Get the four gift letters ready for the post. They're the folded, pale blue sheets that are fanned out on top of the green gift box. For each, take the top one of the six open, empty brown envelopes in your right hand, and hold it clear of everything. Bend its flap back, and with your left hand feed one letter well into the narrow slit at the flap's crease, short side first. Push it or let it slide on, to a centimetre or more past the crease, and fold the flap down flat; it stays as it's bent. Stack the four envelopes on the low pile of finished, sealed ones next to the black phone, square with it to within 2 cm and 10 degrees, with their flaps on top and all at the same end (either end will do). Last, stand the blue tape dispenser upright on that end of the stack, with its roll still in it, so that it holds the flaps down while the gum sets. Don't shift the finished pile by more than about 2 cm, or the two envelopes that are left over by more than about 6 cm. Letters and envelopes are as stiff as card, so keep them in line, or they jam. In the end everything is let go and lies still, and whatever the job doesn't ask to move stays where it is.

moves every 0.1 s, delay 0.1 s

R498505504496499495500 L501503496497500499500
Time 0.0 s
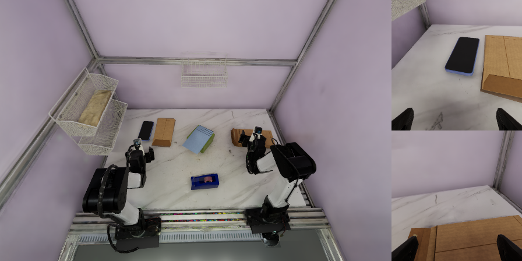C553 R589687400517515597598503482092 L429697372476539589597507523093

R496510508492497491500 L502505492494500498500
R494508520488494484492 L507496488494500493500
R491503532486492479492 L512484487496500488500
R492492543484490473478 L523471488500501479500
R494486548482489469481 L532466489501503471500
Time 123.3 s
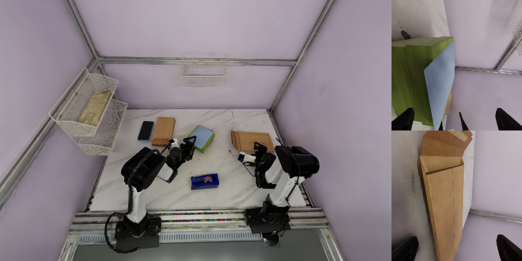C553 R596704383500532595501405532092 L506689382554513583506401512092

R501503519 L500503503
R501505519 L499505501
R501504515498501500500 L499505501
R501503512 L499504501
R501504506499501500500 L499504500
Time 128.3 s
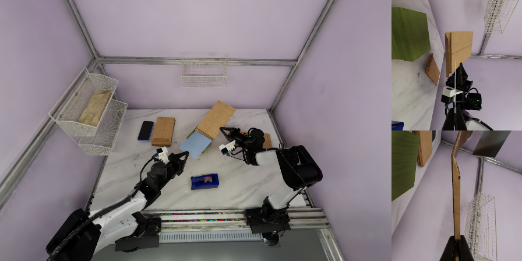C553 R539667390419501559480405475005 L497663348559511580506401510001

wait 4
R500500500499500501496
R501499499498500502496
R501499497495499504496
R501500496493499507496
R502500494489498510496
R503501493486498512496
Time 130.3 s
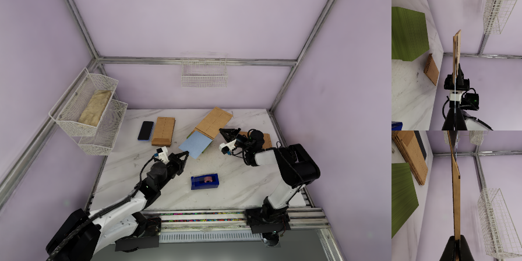C553 R538667388416499555503400502005 L497662348559510580505401509001

R504501498
R503500499
L499502500
hold
L500502500
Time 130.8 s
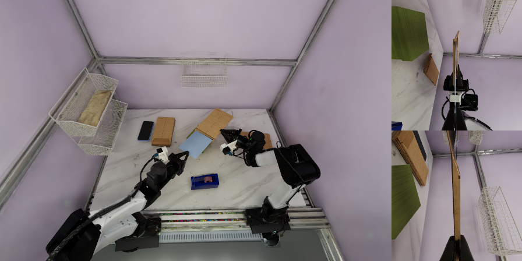C553 R539668387416498555505400504005 L497662348559510580505401509001

L500502500
L500503501
L500503501
L500502500
L501501501
L502500503500500500500
L504499506
L507498509501500499500
L510496513502500499500
R498498499 L512493517503500498500
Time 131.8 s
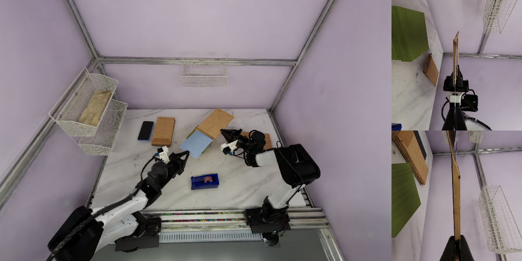C553 R540668388417498556505400504005 L498663350559510580505400509001

R497498498 L515493521503500498500
R498498499 L517492523504500497500
R498497499 L519494526505501497500
R498497498 L520496528505501496500
R498497498 L520496526505501496500
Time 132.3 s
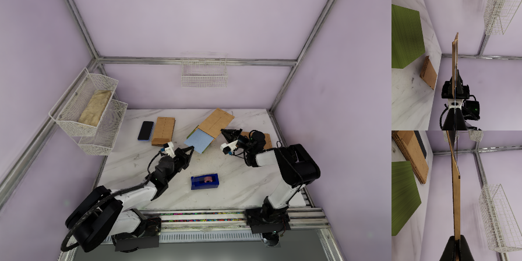C553 R540669388417499556505400505005 L505664358559508580504400507001

R498497498 L519497524505501497500
R498497499 L514496517504501497500
R499497499 L511495513503501498500
R499497499 L507495507
R499497499 L505494505
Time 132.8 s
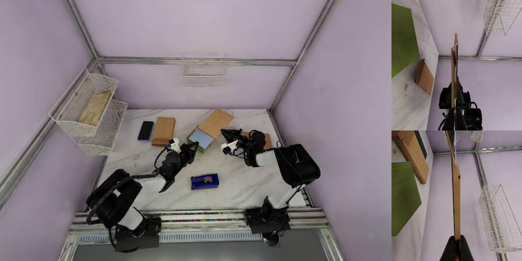C553 R540668388417498556505400504005 L509666364559505581502400505001

R499498499 L504495504
R499498499 L504495504
R499498499 L504495504
L504495504
L503496503
L502496501
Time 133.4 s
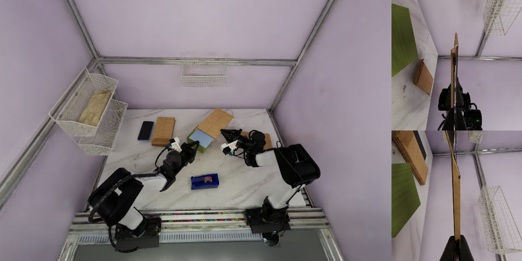C553 R540668387417498555505400504005 L510665365559504581502400504001

L502496501
L501496500
L501496500
L501497500
L501497500
L501497500
L501498500
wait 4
